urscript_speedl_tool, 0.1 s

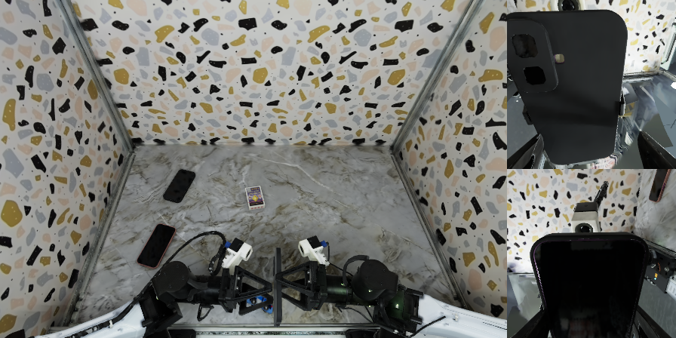R 69 625 210, -100 2 9, 2 100 -1, 74. L 35 617 188, 99 -11 -9, -11 -99 -3, 85. Camera 889, 1 76 65, 100 -1 0

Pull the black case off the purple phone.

speedl(in_tool([0.000, -0.002, -0.004, 0.00, 0.00, 0.00]), a=5) # right
rq_move(103) # right
speedl(in_tool([-0.006, 0.008, -0.008, -0.03, -0.02, 0.04]), a=5) # left
rq_move(20) # left
